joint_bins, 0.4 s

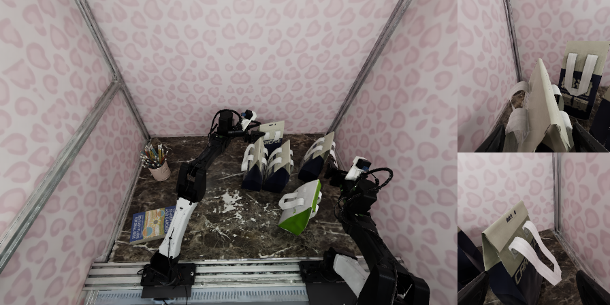R joints -19 55 22 29 -7 7, 339 -394 237, 98 -19 -8, -20 -97 -14, 89. L joints -24 150 137 6 57 8, 562 -89 237, 16 -98 -6, -99 -16 -3, 67. Camera -103 70 877, 63 0 -77, -2 -100 -1

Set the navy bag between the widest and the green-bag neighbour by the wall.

128 128 128 128 128 128 255 137 88 83 126 127 134 193
